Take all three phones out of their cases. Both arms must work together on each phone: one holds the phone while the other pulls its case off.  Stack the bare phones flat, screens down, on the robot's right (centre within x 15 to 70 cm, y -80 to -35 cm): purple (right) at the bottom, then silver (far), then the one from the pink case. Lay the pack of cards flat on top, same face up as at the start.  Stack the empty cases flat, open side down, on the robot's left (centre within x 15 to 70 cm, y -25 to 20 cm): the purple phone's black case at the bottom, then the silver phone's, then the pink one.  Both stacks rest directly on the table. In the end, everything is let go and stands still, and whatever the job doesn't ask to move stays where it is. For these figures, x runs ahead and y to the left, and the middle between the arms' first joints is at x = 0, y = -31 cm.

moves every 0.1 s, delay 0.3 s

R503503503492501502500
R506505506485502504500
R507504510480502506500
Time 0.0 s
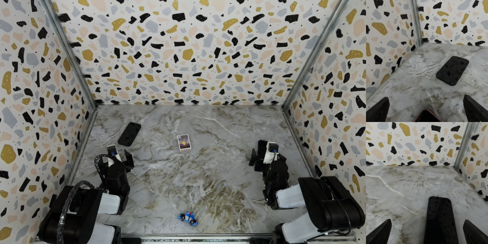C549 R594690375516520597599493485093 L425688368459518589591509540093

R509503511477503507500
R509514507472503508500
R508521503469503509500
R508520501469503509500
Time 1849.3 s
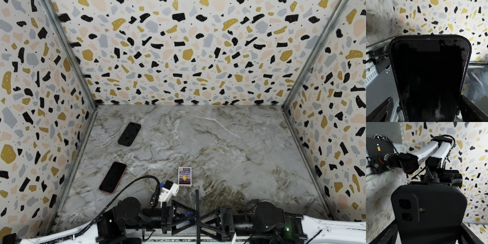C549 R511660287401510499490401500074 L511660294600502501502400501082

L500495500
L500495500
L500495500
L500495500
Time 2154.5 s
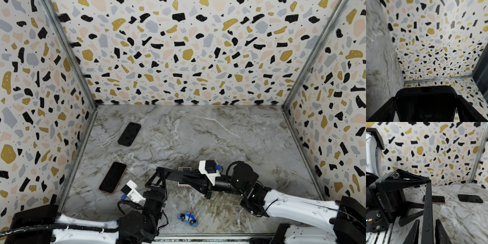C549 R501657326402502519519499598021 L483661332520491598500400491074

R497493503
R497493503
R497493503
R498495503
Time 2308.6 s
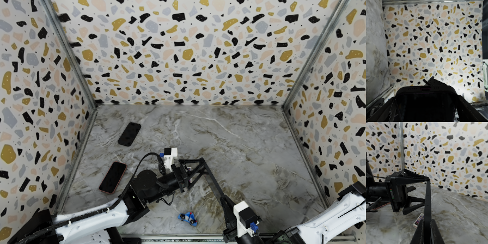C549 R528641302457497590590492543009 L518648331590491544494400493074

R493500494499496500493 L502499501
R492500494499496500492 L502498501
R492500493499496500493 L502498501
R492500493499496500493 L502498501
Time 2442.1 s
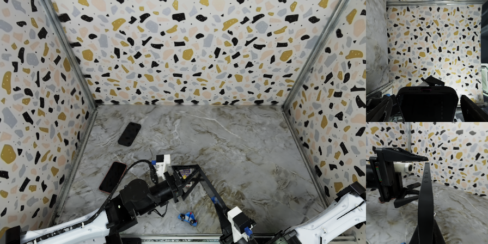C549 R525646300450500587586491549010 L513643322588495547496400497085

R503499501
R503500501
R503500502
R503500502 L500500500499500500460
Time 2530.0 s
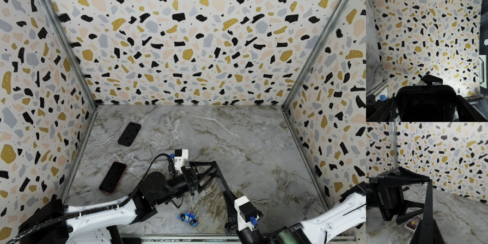C549 R531641307462497592592488537009 L526645327592488538489401493074

R482513480496489503492 L499506496499499502490
R483512481496490503492 L498506496
R484512482496490503492 L497506496499498502490
R484512483496491503492 L498506497
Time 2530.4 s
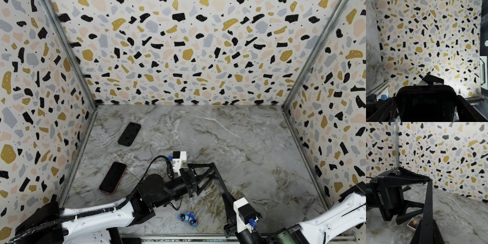C549 R530642306461497592592489539009 L525646326591488539490401493074

R485512484496491502492 L500505498
R486511485496491502492 L501505500
R486511485496491502492 L502505500
R486511485496491502492 L502505499
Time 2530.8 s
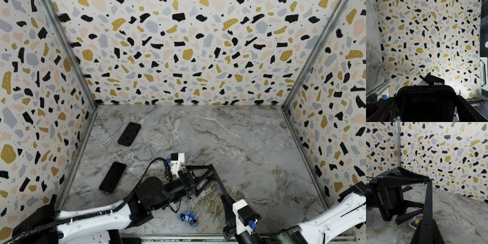C549 R530642305459497591591489540009 L524646324591489541491401494074

R486511485496491502492 L502505499
R487511485496492502492 L502505499
R486511485496491502492 L502505499
R486511485496492502492 L502504499
R486510485496491502492 L502504499
R486509485496492502492 L502503499
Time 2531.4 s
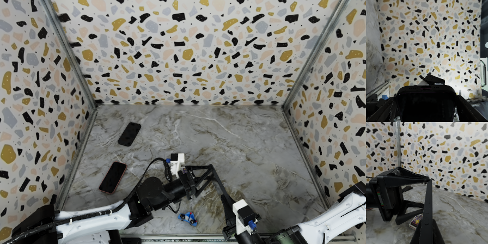C549 R530642305459497591591489540009 L523646324590489541491401494074

R486509485497491501492 L502503499
R486509485497491501492 L502502499
R486509485497492501492 L502503499
R486509485497492501492 L502502499
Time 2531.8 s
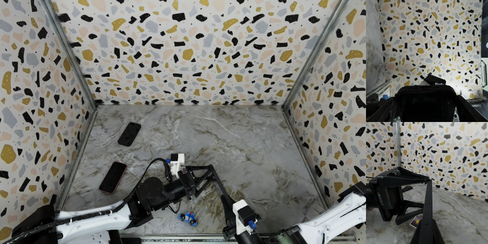C549 R530643305459497591591490540009 L523647324590490541491401494074

R486509485497492501492 L502503499
R486509485497491501492 L502503500
R486509485496491501492 L502503500
R486509485496491501492 L502503500
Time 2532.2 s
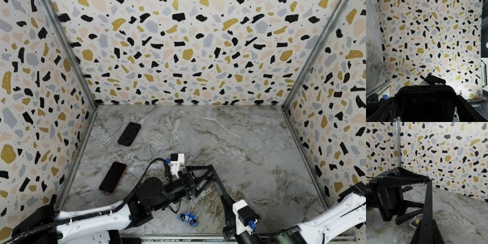C549 R530643305459497591591490540009 L523646324590490541491401494074

R487509485496491501492 L501505499
R487510485497491501492 L499506497
R486509485497491501492 L497506496
R487509486497492501492 L496506495500499501490
R488508487497492502492 L496506495
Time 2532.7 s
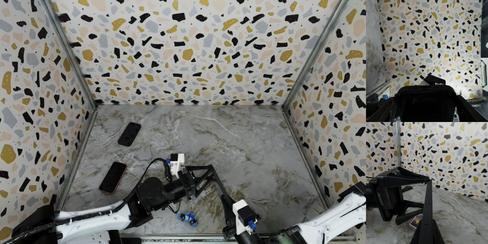C549 R530643304459497591591490540009 L523646324590490542491401494074

R489508488496492502492 L496506495
R489509489497493501492 L496506495499499502490
R490510489497493501492 L495507494
R491509490497493501492 L494507494
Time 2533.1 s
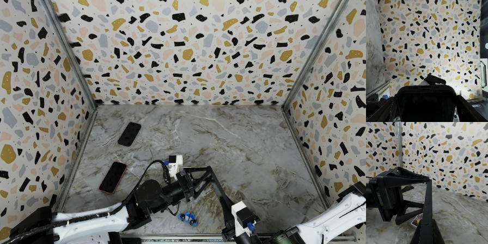C549 R528643303458497591590489541009 L522647323590489543491401494074

R492509493497494501492 L494507494
R494508494497495501492 L494507495499499502490
R494507496497496500492 L493507495
R495505497498496500492 L492506496499497501490
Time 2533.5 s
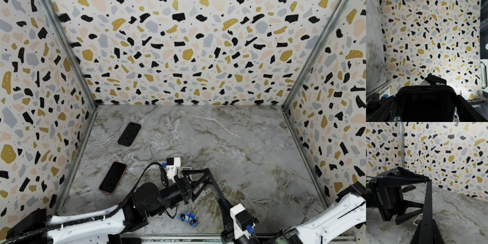C549 R527643302456497590590490543009 L520647321589490544492401494074

R497504499498497499492 L491507496499497500490
R498503501 L491506496499497500490
R499502502 L493505498
R501501503 L495504499
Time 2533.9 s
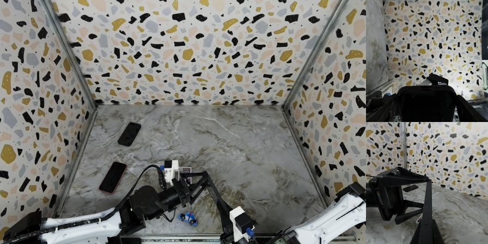C549 R526645300454497589589491545009 L519648320589491545493400495074

R502500503 L497502500
R502500503 L497502500
R502499503 L497501500
R502499502 L497500500
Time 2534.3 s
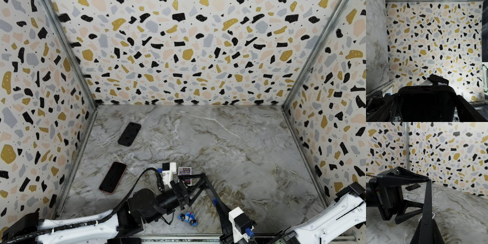C549 R525645300452499588588492547009 L517649319588492547493400496074

R502498502 L498500500
R502497501 L499499499
R502497501 L499498499
R501497501 L499498499
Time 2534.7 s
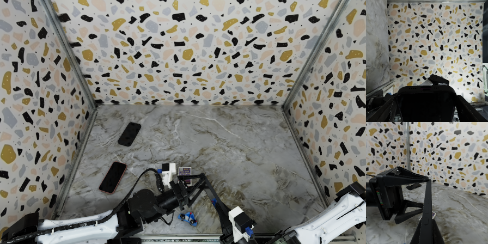C549 R525646300451500587587493548009 L517650319588493547494400497074

R501497501 L499497500
R501498501 L500498499
R501498501
R501498501
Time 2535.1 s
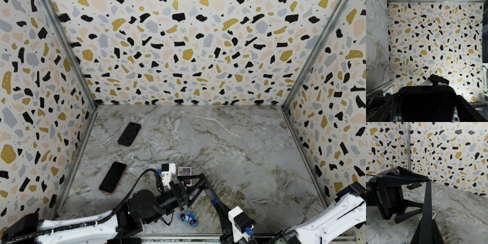C549 R525646300451500587587492549009 L517650319588493547493400497074

hold
hold
hold
hold
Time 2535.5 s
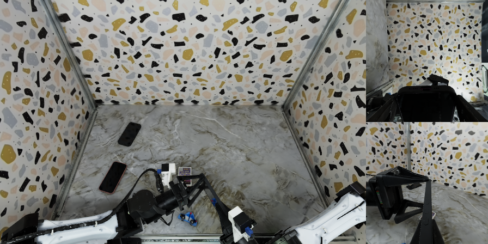C549 R525646300451500587587492549009 L517650319588492547493400496074

hold
hold
R501500500500501501516
R501501500500501501516
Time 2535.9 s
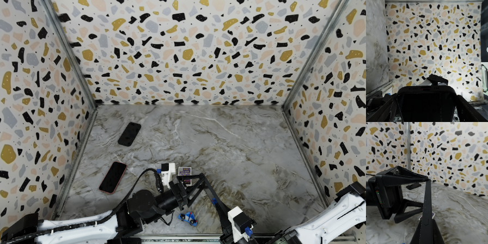C549 R525645300451500587587491549009 L517650319588491547492400495074

R501501500500501501513 L501503500
L501505501496500500490
L501506501496500500490
L501505501496500500490
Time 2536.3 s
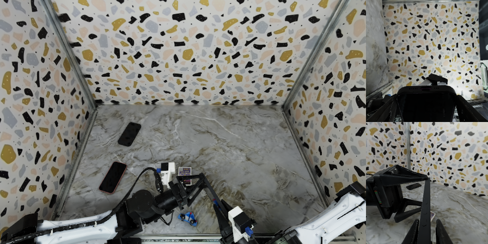C549 R525645300451500587587492549023 L516648318588490547492401492074

L501506501496500500490
L501505502497500501490
L501505502
R500498500 L501505501
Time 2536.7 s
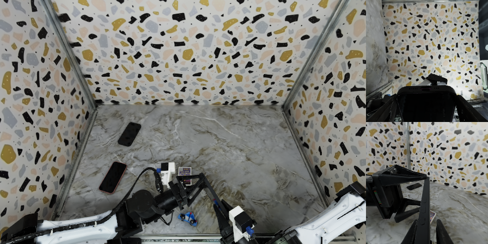C549 R525646300451500587587493549023 L516648318588490547492401493074

L501504500
L500503500
L500503500
L500503500
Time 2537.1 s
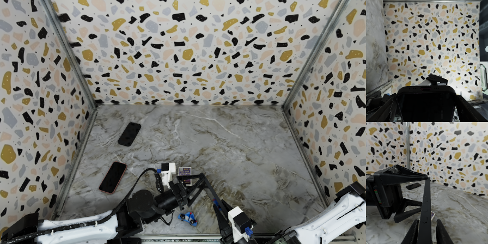C549 R525646300452500588587492548023 L517649318588490547492400495074

L500502500
hold
hold
hold
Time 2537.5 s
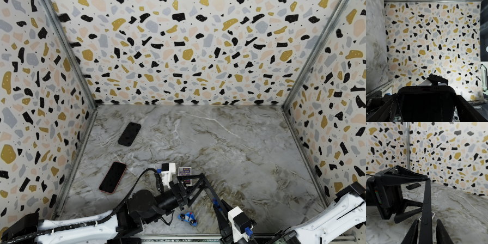C549 R525646300452500588587492548023 L517649318588491547492400495074

hold
hold
hold
L498500504
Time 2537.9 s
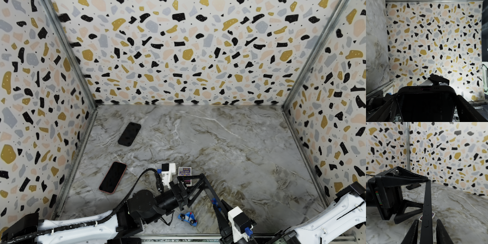C549 R525646300452500588587492548023 L517650318588492547493400495074

L495502508
L494503511
L495503510
L496501506
L497500505
L497499505
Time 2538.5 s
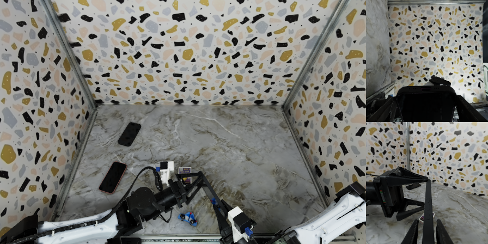C549 R525646300452500588587492548023 L515651321588493548494400495074

L497498506500501497490
L498496505500501497490
L499496502501501497490
L500495500501501497490
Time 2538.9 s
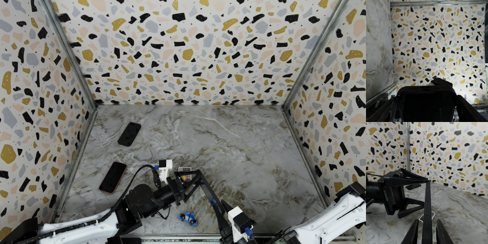C549 R525646300452500588587492548023 L514653324588494547496400496074

L500495500501500497490
L500494501501500497490
L500494501501500497490
L500495501501500497490
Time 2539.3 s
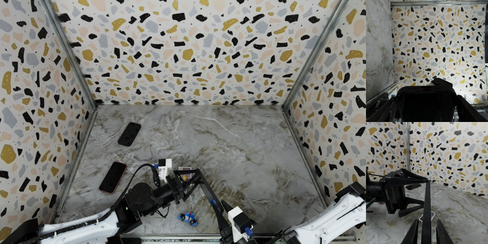C549 R525646300452500588587492548023 L514654325588494547496400496074

L500496501
L500498500
hold
hold
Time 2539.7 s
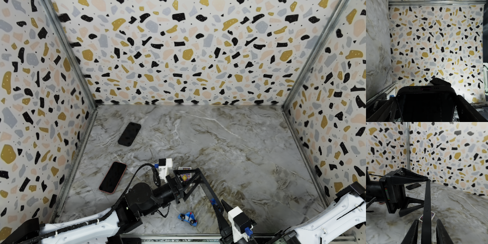C549 R525646300452500588587492548023 L514653325588492547494400496074

hold
hold
R501499501500500500477
R501499501500500500477
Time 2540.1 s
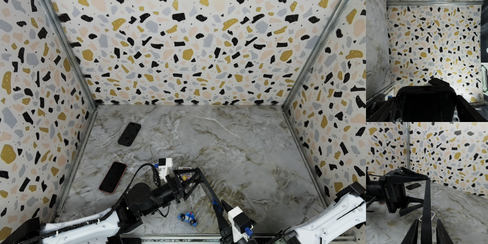C549 R525646300452500588587492548023 L514652325588491547492400495074

R501499501500500500491
R501499500500500501493
R501500500500500501493
R501500500500500501493
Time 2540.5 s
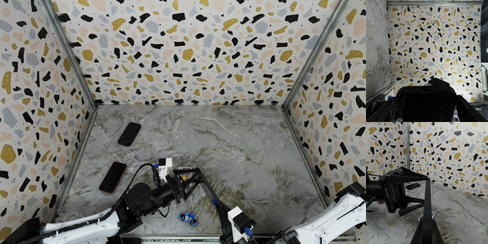C549 R525646300452500588587491548009 L514652325588491547492400495074

hold
L500502500
L500503501
L500503501
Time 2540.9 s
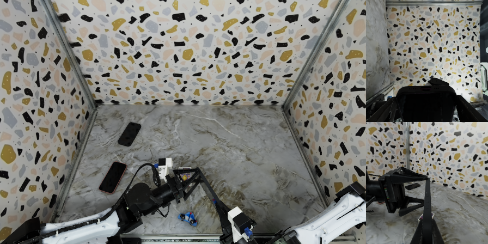C549 R525645300452499588587490548009 L514651325588490547492400495074

L500503500
L500502500
hold
hold
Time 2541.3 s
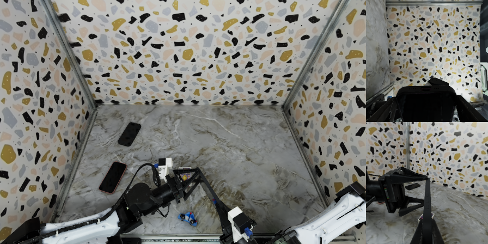C549 R525645300452499588587490548009 L514652325588491547492400495074

hold
hold
L504497503501501500490
L509494506502503501490
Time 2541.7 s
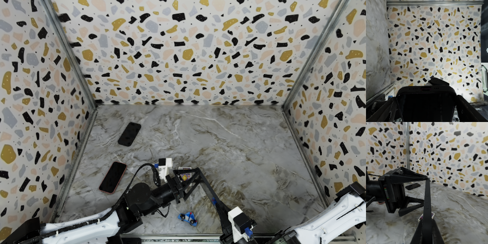C549 R525646300452499588587491548009 L514652325588491547492400495074

L511493508502504501490
L512492507502504500490
R497499498 L510493506501503500490
R496500497 L509495505
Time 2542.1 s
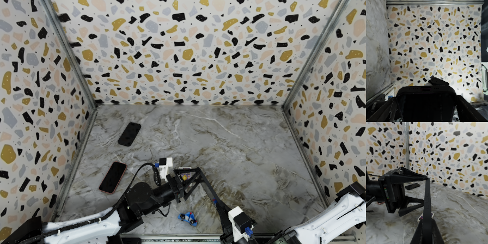C549 R526646301453499588588491547009 L515652325589491546493400495074

R495501497498497501493 L509495506
R494502497497496501493 L509496506500501500490
R493502496497496501493 L509496506
R492503495497496501493 L509496506
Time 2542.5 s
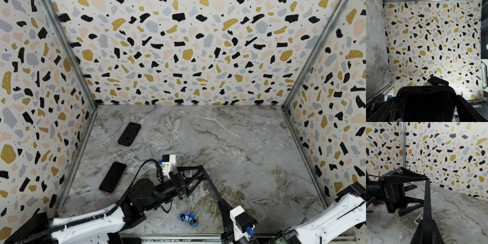C549 R527645301455497589589490544008 L516651327590490543492401493074

R492503495497496501493 L508497505
R492503494497495501493 L507497505
R492503494497495502493 L507497504
R491503494497495502493 L507497504
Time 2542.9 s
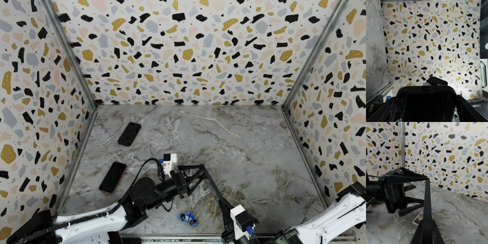C549 R528645302456497590589489543008 L517650327590489543491401493074

R491504494497495501493 L507497504
R491504494497495502493 L507497504
R491504494497495502493 L507497504
R491504494497495502493 L507497504
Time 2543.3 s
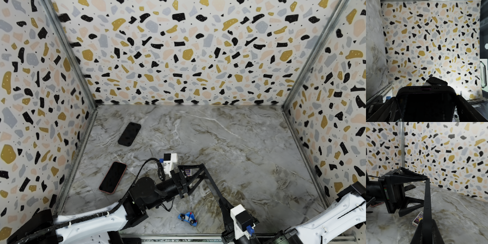C549 R528645302456497590590489543008 L517650327590489543491401493074

R491503493497495501493 L506497504
R491503493497495501493 L506497504
R491503493497495501493 L506497504
R491503493497495501493 L506497503
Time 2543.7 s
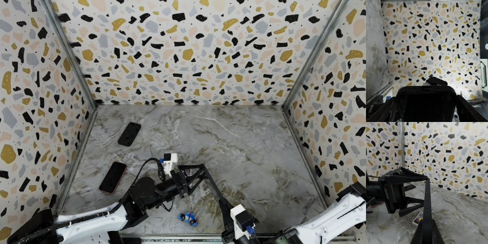C549 R528645302456497590590489543008 L518650328590489543491401493074

R491503494497495501493 L506497504
R491503493497495501493 L506497503
R491503493497495501493 L505497503
R491503493497495501493 L505496503
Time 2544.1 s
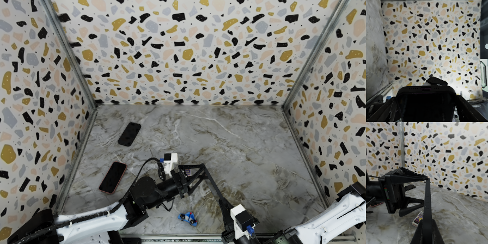C549 R528645302457497590590489543008 L518650328590489543491401493074

R491502493497495501493 L505496502
R491502493497495501493 L505496502
R490502493497495500493 L505495503
R490501493497495500493 L504495503
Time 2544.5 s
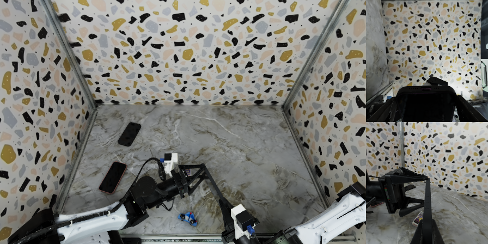C549 R528645302457497590590490543008 L518651328590490543491401494074

R490501493497495500493 L504494503
R490500493497495500493 L504494502
R490500493497495500493 L504494502
R490500493497495500493 L504494502
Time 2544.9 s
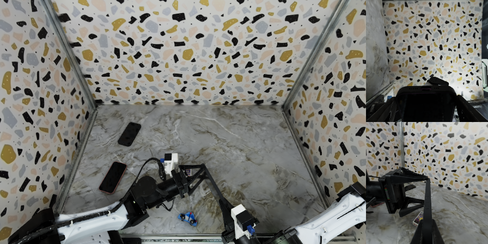C549 R528645302457497590590490543008 L518651328590490543492401494074

R490500493497495500493 L504493502
R490500493497495500493 L504493502
R490500493497495500493 L504493502
R490499493497495500493 L505494503501501499490
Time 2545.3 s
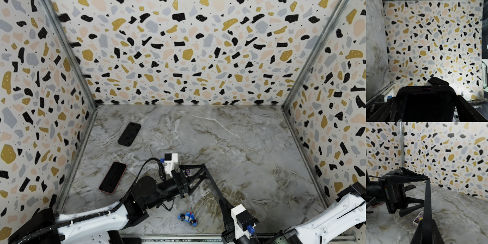C549 R528646302457497590590490543008 L518651328590490543492400494074

R490499493498495500493 L506494504
R490499493498495500493 L507494504
R490499492497495500493 L508493505501502499490
R490499492497494500493 L509493505
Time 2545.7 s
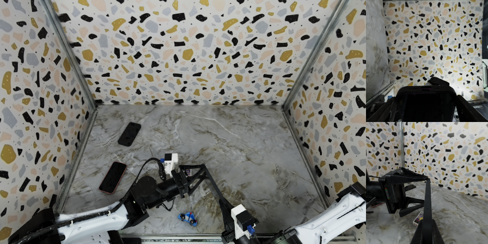C549 R528646302457497590590491543008 L518651328590490542492400494074

R489499491497494501493 L509493505
R489500490497494501493 L509493504
R488500490497494501493 L509493505501502499490
R488501490497494501493 L508494505
